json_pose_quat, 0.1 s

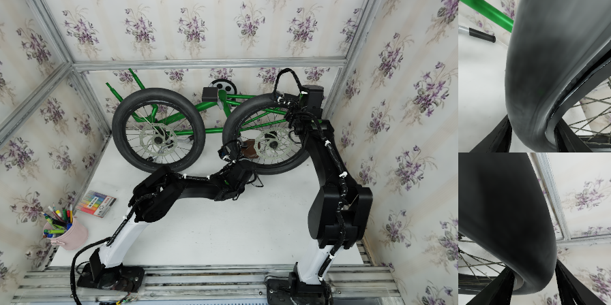R 536 -292 351, 94 -4 -34, 29 -43 86, 59. L 463 -86 110, 96 2 -29, 19 -80 58, 56. Camera -156 -99 840, 67 5 -74, 8 -100 0
{"right": {"position": [0.536, -0.292, 0.351], "rotation": [0.321, 0.697, 0.429, 0.476], "gripper": 0.059}, "left": {"position": [0.463, -0.086, 0.110], "rotation": [0.184, 0.759, 0.261, 0.567], "gripper": 0.056}}

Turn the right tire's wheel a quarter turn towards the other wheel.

{"right": {"position": [0.536, -0.297, 0.354], "rotation": [0.328, 0.700, 0.415, 0.480], "gripper": 0.018}, "left": {"position": [0.462, -0.090, 0.112], "rotation": [0.195, 0.757, 0.263, 0.565], "gripper": 0.015}}
